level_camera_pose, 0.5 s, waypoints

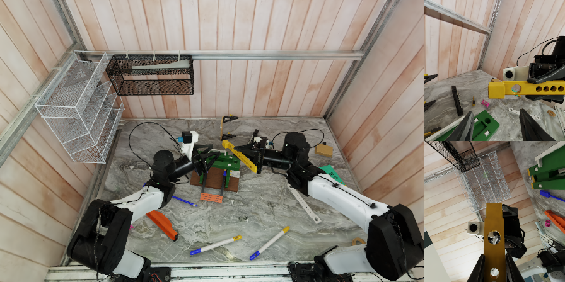R 87 610 450, -94 11 31, -2 93 -38, 23. L 7 633 472, 86 -6 50, 46 -33 -83, 52. Camera 887, 0 78 63, 100 0 0
R522653363406511531498593462023 L502658368586494550546467417052

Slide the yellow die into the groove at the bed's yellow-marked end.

R522653363406511531499593462000 L508658372587492548543466416052
